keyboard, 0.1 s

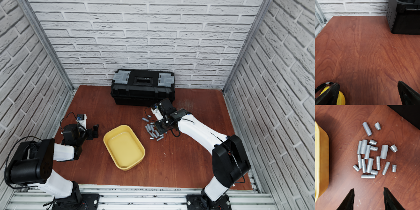R 31 746 458, -26 89 38, 82 0 57, 45. L -386 817 498, 1 47 88, 100 -1 -1, 93. Camera 885, 1 78 63, 100 -2 0

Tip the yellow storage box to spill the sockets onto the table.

esc
